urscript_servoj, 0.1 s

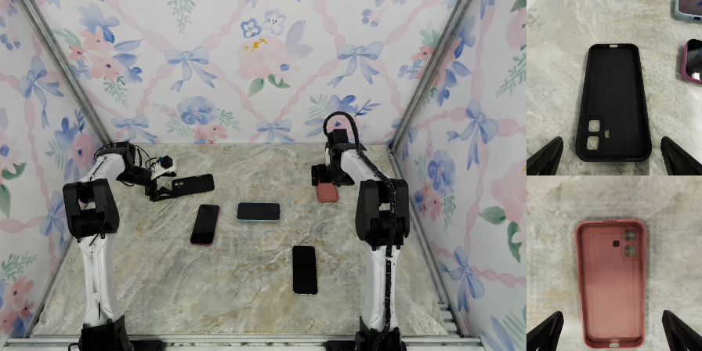R joints 4 132 109 -46 0 2, 527 -276 49, 33 1 -94, 2 -100 -1, 93. L joints 11 150 126 -61 49 85, 527 275 29, 19 -73 -65, -97 -23 -2, 93. Camera -114 -45 872, 63 0 -78, 0 -100 0
servoj([0.0616, 2.3125, 1.8987, -0.8099, 0.0080, 0.0340]) # right
rq_move(1) # right
servoj([0.1867, 2.6121, 2.1973, -1.0559, 0.8585, 1.4886]) # left
rq_move(3) # left

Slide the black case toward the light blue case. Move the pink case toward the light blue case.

servoj([0.0602, 2.3896, 1.9278, -0.7675, 0.0075, 0.0093]) # right
rq_move(0) # right
servoj([0.1697, 2.6853, 2.2431, -1.0570, 0.8588, 1.4641]) # left
rq_move(0) # left
